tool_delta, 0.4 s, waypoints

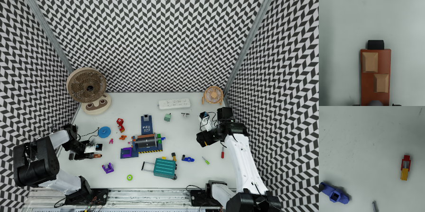R 232 687 362, -18 91 38, 91 1 42, 92. L -406 848 329, 25 97 3, 7 1 -100, 24. Camera 871, -1 77 64, 100 1 0

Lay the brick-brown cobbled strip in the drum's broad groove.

R500500500500500500501 L500500500500500500476
